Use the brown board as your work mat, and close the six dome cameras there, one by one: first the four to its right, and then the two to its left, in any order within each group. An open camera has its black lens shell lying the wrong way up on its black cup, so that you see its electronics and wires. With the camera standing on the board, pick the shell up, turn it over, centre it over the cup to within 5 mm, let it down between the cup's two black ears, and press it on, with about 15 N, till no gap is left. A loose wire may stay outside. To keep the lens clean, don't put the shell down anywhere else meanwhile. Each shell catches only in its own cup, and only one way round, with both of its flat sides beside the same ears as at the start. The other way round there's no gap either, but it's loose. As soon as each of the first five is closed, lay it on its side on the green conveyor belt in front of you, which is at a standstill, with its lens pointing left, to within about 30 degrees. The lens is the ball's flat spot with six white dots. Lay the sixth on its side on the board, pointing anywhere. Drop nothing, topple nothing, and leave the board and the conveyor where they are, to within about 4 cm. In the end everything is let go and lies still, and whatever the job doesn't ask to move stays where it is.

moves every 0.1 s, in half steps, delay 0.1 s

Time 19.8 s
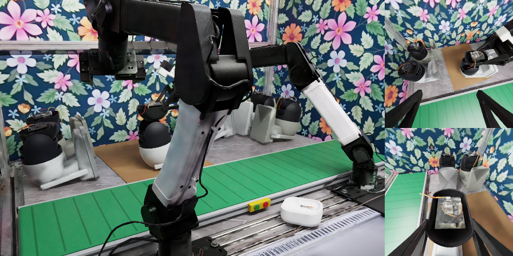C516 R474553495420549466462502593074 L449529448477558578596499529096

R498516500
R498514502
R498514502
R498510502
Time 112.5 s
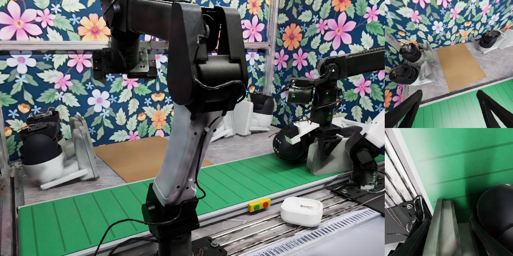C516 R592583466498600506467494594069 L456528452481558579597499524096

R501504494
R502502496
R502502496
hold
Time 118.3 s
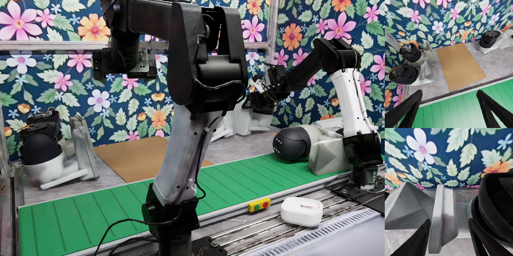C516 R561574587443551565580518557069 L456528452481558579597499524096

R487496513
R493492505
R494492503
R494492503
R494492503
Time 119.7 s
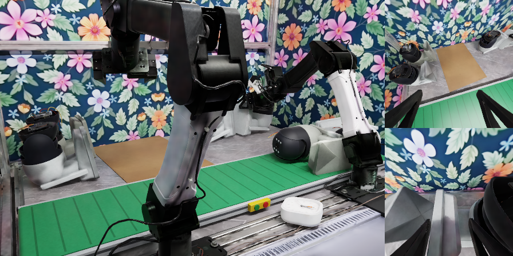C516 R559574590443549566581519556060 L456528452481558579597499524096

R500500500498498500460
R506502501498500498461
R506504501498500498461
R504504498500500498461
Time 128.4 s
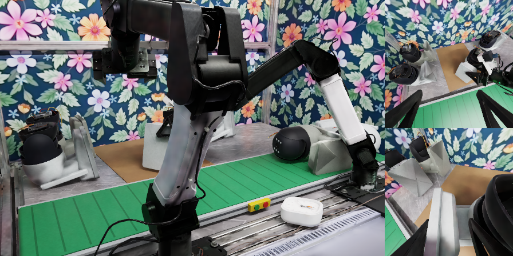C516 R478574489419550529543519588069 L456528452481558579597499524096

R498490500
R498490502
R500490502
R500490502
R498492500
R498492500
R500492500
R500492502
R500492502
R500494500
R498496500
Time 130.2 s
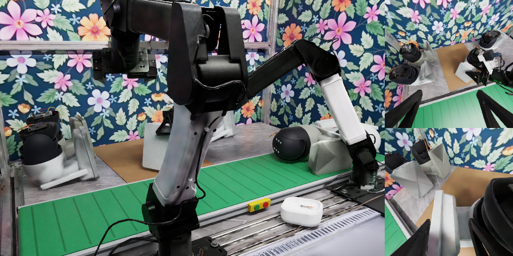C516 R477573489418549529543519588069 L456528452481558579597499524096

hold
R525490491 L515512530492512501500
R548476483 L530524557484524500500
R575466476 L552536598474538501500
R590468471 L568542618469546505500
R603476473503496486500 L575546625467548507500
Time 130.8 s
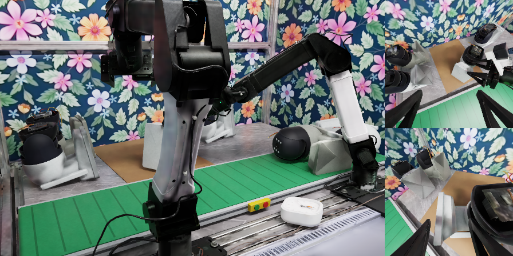C516 R484564488416545530542520588069 L461533463492565575599499512096

R615482476507494475500 L576548621465548506500
R626478505512492465500 L572556614465546508500
R631476532514492459500 L573562610465544508500
R635484553512492459527 L567572592467542509500
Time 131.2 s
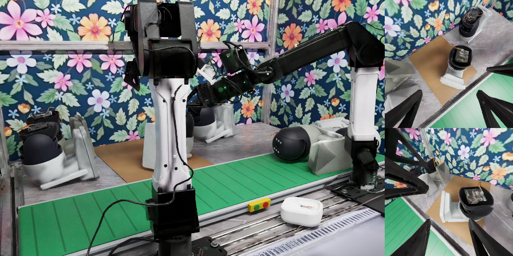C516 R500547486415543531541515590069 L473540487509576564599501485096

R634494564509490457527 L560578577467538509500
R629492558504488460514 L545570547471530507500
R621480551502486466500 L535558526477522506500
R613478538497484472500 L522538498481514504500
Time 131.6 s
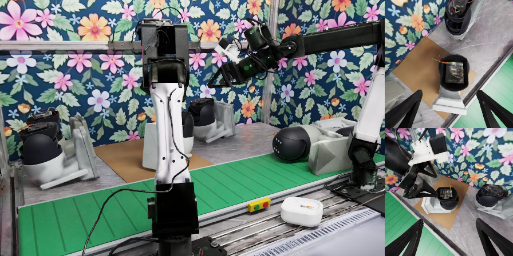C516 R521534501421547538545503589096 L481551504517583553595501467096

R603480531495484473500 L513518487487508505500
R579500514490482477500 L507508487492506503500
R558518504486482476500 L507508489494504503500
R529540489484482478500 L507508491494502501500
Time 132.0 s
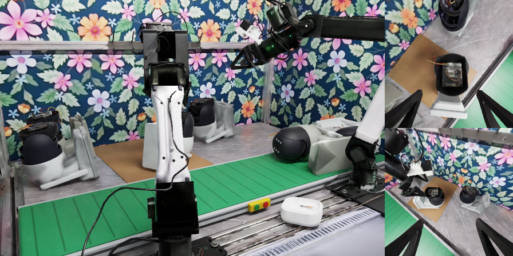C516 R538522510422548540545498589096 L482553504518585549593501464096

R510546483486484482500 L507508491494502501500
R498550482486488484500 L507506493494502501500
R496546485487490487500 L505504494
R497544490487492489500 L502504498
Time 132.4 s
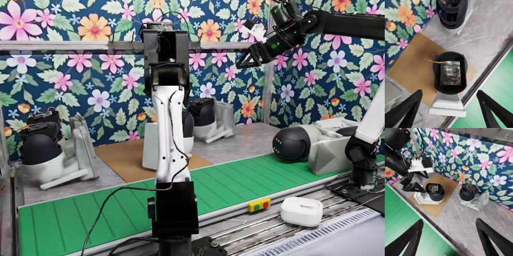C516 R541522509423552537541498591096 L483553503518586547593501463096

R495540489489492489500 L500508498
R495538493489494491500 L500506500
R496534498491498491500 L500504500
R496526500493500493500
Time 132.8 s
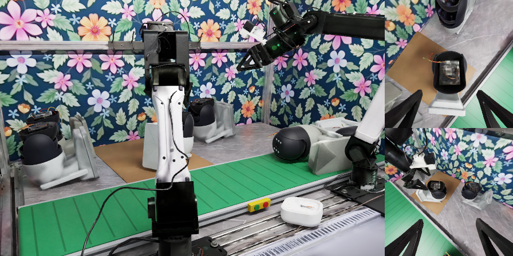C516 R541524508423555533539499592096 L483554503518587546593501463096

R500516500
R500508500
R500504500
hold
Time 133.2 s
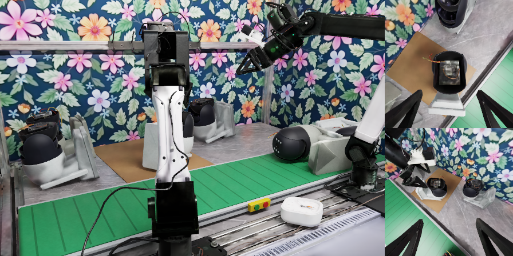C516 R540526508424557531538500592096 L483554503518587546593501463096

hold
hold
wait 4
L500520500500498500500
L498536498500496500500
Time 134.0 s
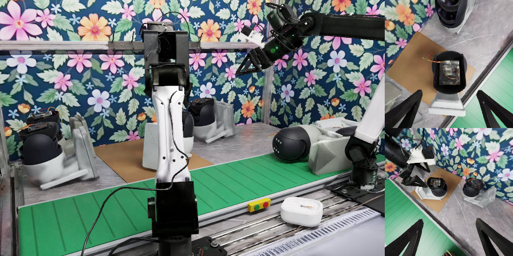C516 R540527508424558531538500592096 L483554503518587546593501463096

L501546506
L504520521512494501500
L505488533520496502500
L505480533520496502500
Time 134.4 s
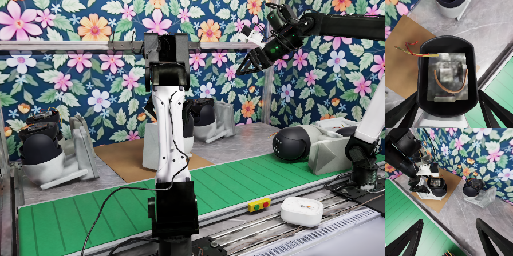C516 R540527508424558531539501592096 L484569502518590540593497463096

L501470524518496502500
L499472514514496501500
L497472508510496501500
L497470506508498501500
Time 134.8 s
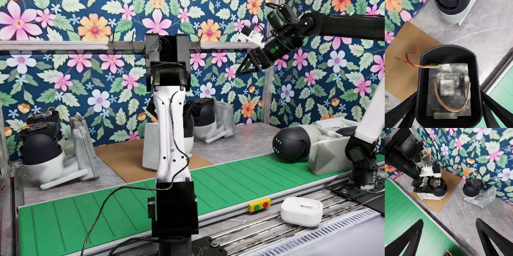C516 R540527508424558531539501592096 L484569505517589543593499464096

L500468504508498501500
L500468504508498501500
L500468504508498501500
L500470504508498501500
L500470504508498501500
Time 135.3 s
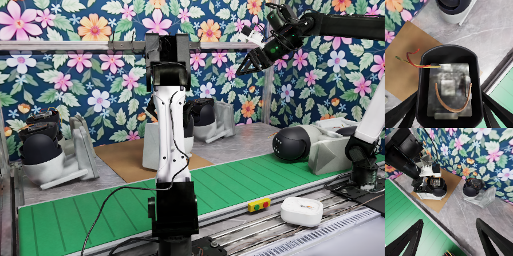C516 R540527508425558531539501592096 L484569505517589543593499464096

L500474504508500501500
L500484504
L500494504
hold
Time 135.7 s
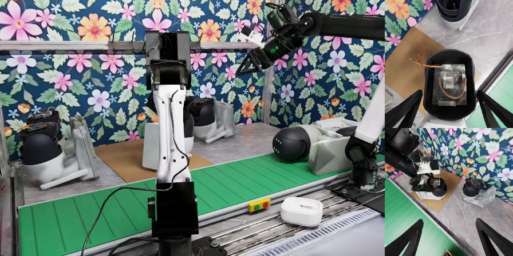C516 R540527508425558531539501592096 L484565505516587547594501465096

L500504502
L500506500
L500506500
L500508500
L500508500
L500508500
L500508498
L500508498
L500506498498500500494
L500506498498500500494
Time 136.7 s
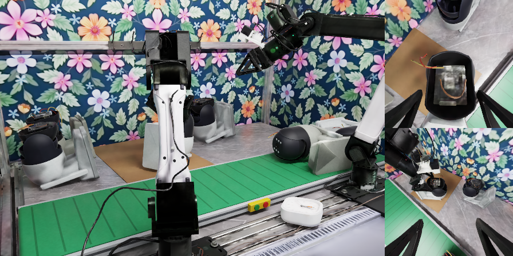C516 R540527508425558532539501592096 L484564506516586547594502465095

L500508498498500500487
L500506498498500500487
L500506498498500500487
L500506498498500500487
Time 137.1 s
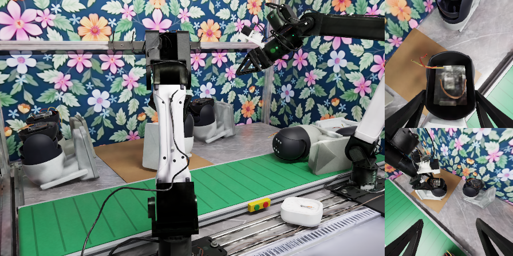C516 R540527508424557532539501592096 L484564506516586547594502465078

L502496500502500498487
L502486502509500495487
L504472504515500492494
L505458509521502490494
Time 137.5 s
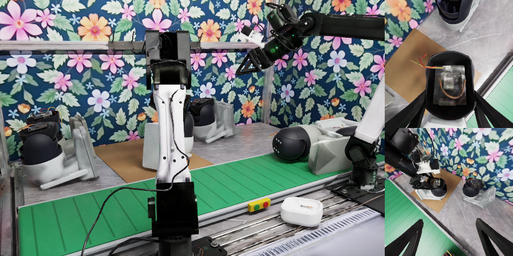C516 R540527508424557532539501592096 L484564506516586548594502465073

L509458509519502490494
L507458511517500492504
L507458509517500492500
L505458509515500494500
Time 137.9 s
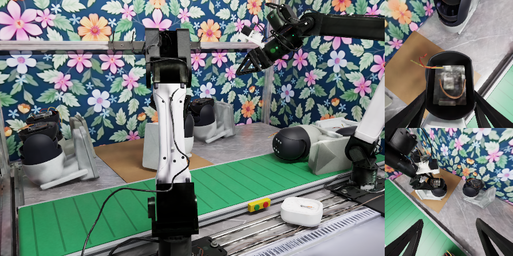C516 R540527508424557532539501592096 L485564506518584551593501464073

L503458506513500493500
L503458506513500495500
L503460506513500495500
L502464504510500497500
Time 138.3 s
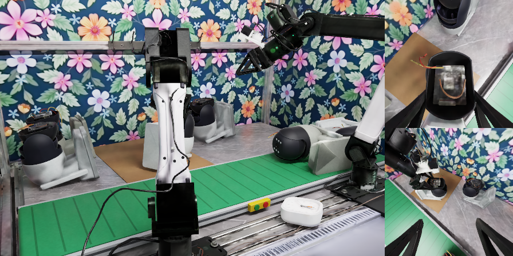C516 R540527508424557532539501592096 L485563506519583552593500464073

L500478504506500499500
L498496502
L498506504
L498506502
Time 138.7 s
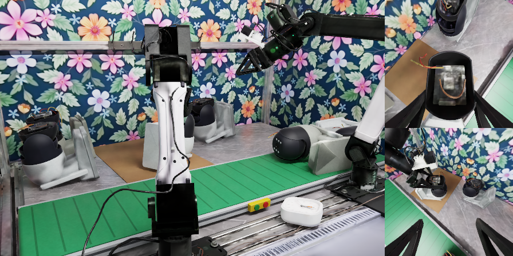C516 R540527508424557532539501592096 L486558507521580556593501464073

L498506502
L498508502
L498508502
L498508502
L498510502
L498512500
L498514500
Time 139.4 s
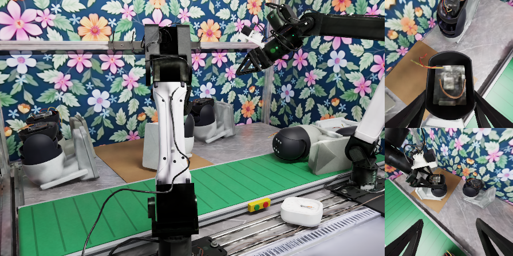C516 R540527508424557532539501592096 L486557507521580557593501464073

L498514500
R487498505487496509500 L500490504509500495500
R477496510474496515500 L503464508521500490500
R460492518455492525500 L505438513540500484500
R448480519442490534500 L509410513553500477500
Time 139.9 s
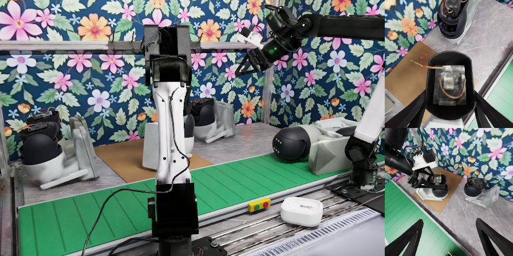C516 R539529510423558527539508592096 L485558508522578559594500465073

R438464518435488541500 L510386517569502473500
R434456511431488547500 L509372525580502470500
R433454509429488547500 L511376527586502469500
R432452511429488547500 L511376531586502467500
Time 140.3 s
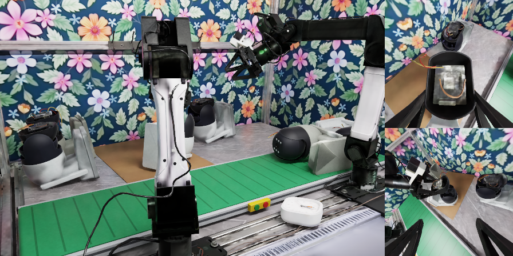C516 R531529516415551510535542584096 L485551509529559575594496467073

R430448515429488547500 L511366531588502465500
R430446519427490547500 L509348529592502466500
R429444523427490545500 L508342521594504468500
R429440525427490543500 L507342513594508470500
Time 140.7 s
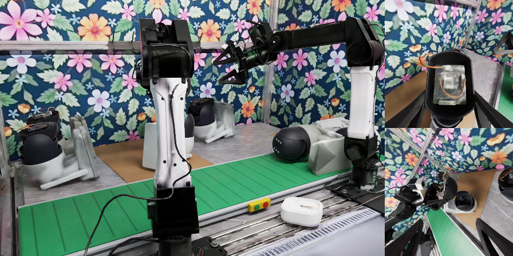C516 R520529520406535493524576561096 L486543515534527590594490468074

R433438525430490539500 L506368503590510471500
R435436523432490535500 L502406496583512473500
R440436516437488529500 L503442490575512472500
R445438510441488528500 L502452482571510473500
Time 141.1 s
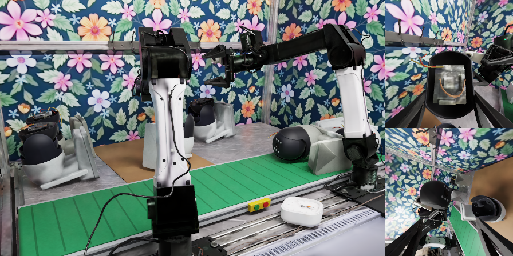C516 R509527526402515484510595528096 L487529519537486592591489461074

R450444501447486523500 L503450474565508479500
R450450493450484521500 L503442468558504484500
R453454485454482517500 L503438468545502489500
R458458483456482515500 L501438472535498494500
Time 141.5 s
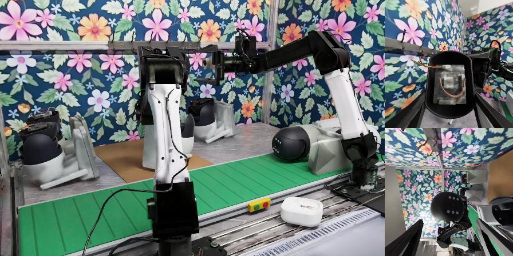C516 R501523529402500479501600500096 L486530520539463585588489454074

R466462482465484512500 L501446476526498497500
R472464481471484511500 L498460482518496498500
R482470484483488508500 L499472488514496497500
R489474489491492507500 L499476490510496497500
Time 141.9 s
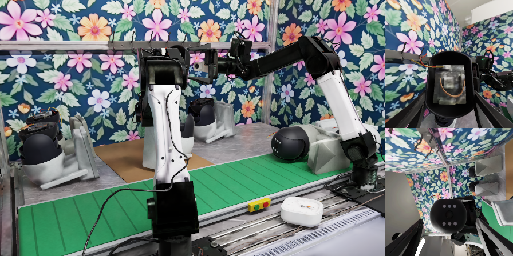C516 R496520527404491473497598480096 L487525518539455581588492453074

R495480491498496504500 L499482492508496497500
R495486493 L500488496504498498500
R494488495 L502492498
R494488495 L502496498
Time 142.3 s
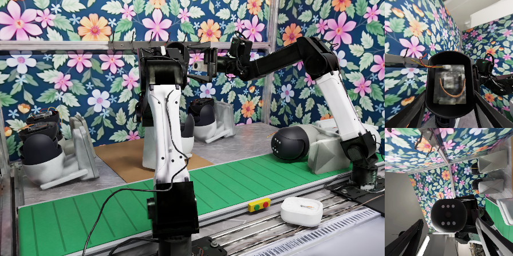C516 R496519527405489472496597476096 L486523517537452579589493454074

R494492495
R494498495
R494506497
R498506502
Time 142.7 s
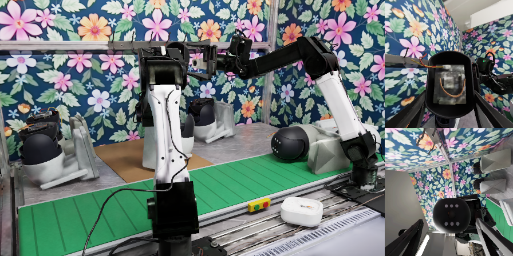C516 R495517526405488471495597478096 L486523517537452579589493454074

R500504504
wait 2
R500504502
hold
R491500493
R481498486
R474496479
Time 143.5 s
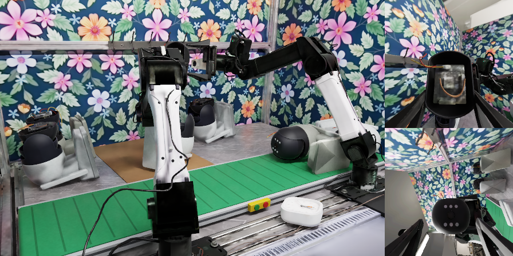C516 R495517525405488470495597478096 L486523517537452579589493454074

R470494475
R474494481
R479494490500506500500
R484494496500508500500
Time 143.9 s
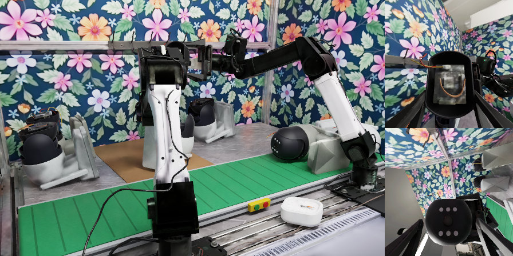C516 R491517520406489468496597478096 L486522517537451579589493454074

R486494497500508500500 L500504502
R490496499498506500500 L500504502
R492494499 L502504500
R494494497
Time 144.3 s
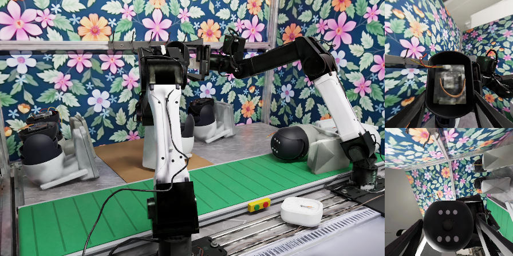C516 R489517520405489469495598479096 L486522517537452579589493454074

R496496498
R496498500
R496496500
hold
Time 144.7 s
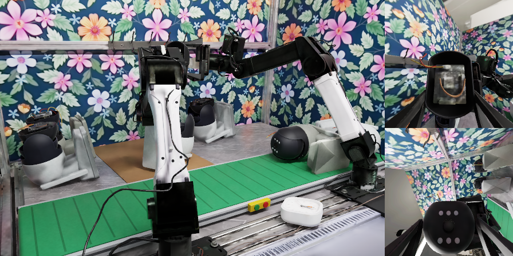C516 R489516520405489470495598478096 L486522517537452579589493454074

hold
hold
hold
R502496498
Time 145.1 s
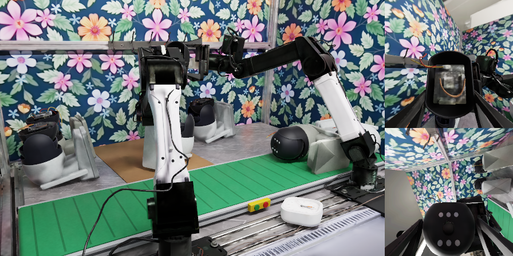C516 R488516520405489471495597478096 L486522517537452579589493454074

R502496498
R502496498502500500491
R502496498502500500491
R502498498502500500482
R502498498502500500491
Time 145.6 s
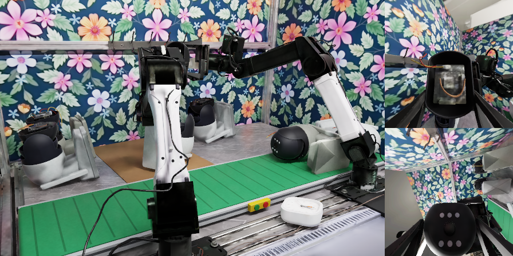C516 R488516520405489471495597478092 L486522517537452580589492454074

R502498498502500500491
R502498498500500500491
hold
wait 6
L500500500502500500514
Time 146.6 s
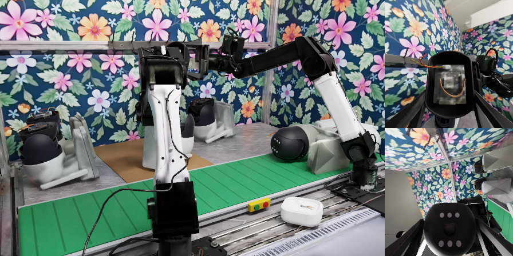C516 R488516520405489471495597478092 L486522517537452580589492454074

L500498500502500500507
L488496481500500500519
R504492500 L476498465498498500513
R504488500 L470498459488496503509
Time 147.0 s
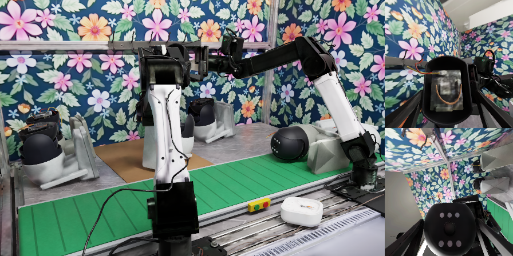C516 R488518520405490471497597477092 L487522516538451579588494453091

R504488500 L464494460483494506500
R504496500518502500490 L467498468475492509500
R504506500531504495490 L474516481466490513500
R506520501549506489490 L475542489456490515500
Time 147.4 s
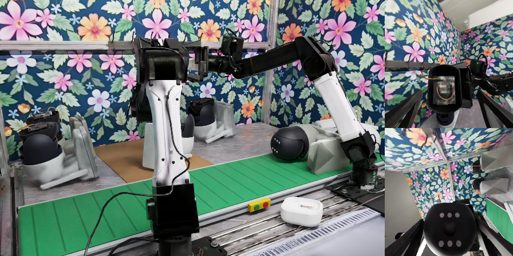C516 R488518520405491471497598480092 L484517507538455581589495455096

R508528501562506484490 L475560491448488517500
R508530501572506484490 L469582485440486520500
R508532503578506482490 L470598477435486523500
R508536503581504478490 L470624465427488528500
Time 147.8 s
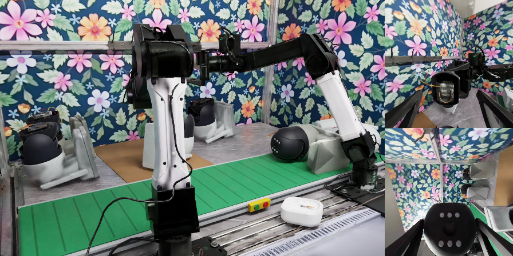C516 R489524519404506473504600507092 L482518502538473589592497460096

R508540501581500476490 L471650453418490532500
R508542499579498472490 L474672443414494533500
R510546497578496470490 L479684435412498531500
R508552499576494466490 L484668440423500524500
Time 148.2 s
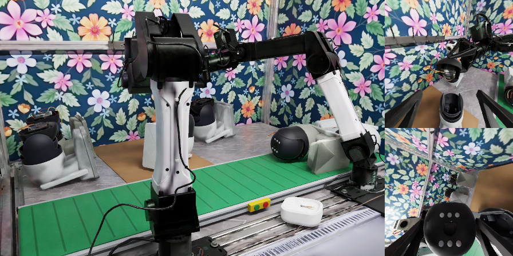C516 R489529520405525481515589544092 L479529495534506594594502466096

R508556499574492464490 L488644444434502517500
R506560503570494461490 L490600461455502511500
R504572504567494457490 L489562473471500507500
R501582506563496454490 L488536485481498504500
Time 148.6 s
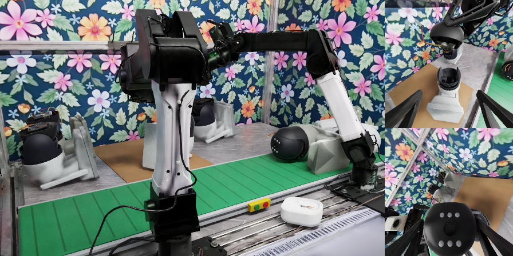C516 R490533518411546494525559577092 L479547487534535587593501463096

R499584510559498456490 L487520491488496503500
R499588514551500457490 L487514493492496501500
R496588516542502460490 L486510495494496501500
R495586514526502465490 L488504497
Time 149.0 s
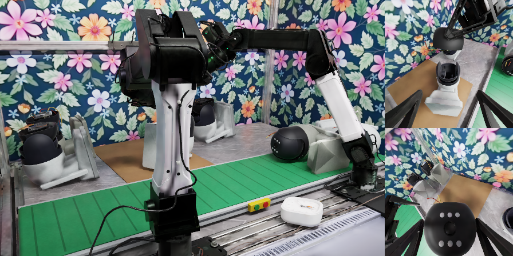C516 R491539517420559506531533589092 L478549486533538586593501464096

R493584511511502469490 L492502499
R493566509500502478490 L496498500
R495550508497500486490 L500494502
R495534506497500492490 L500494502
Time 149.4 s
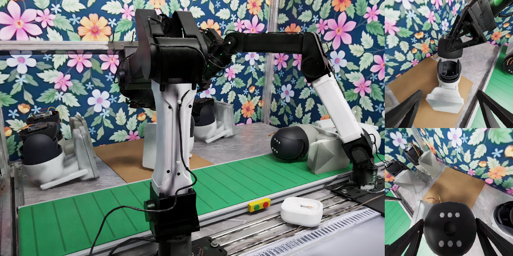C516 R491547518428568512535520591092 L477551486532540586594500465096

R491526505497500494490 L500494502
R492526503494500495490 L500496502
R492526503494500495490
R492526501494500495490
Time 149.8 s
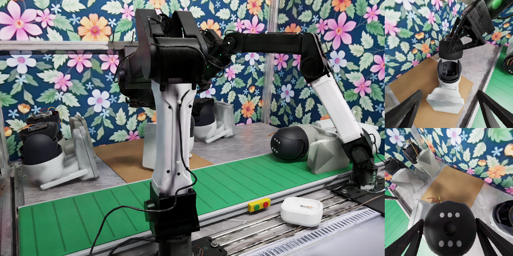C516 R491548518429569513535519592092 L477550486532540586594501465096

R494522501494500495490
R498508500
hold
R500492498
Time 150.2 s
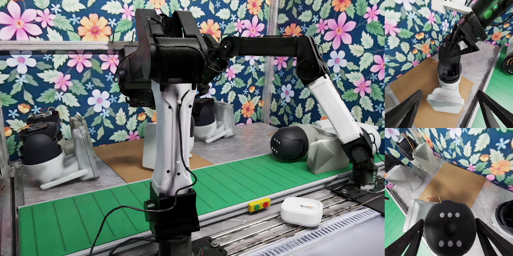C516 R490552519431572512536520591092 L477550486532540586594501465096

R500494498
R500494498
R500494498
R500496498
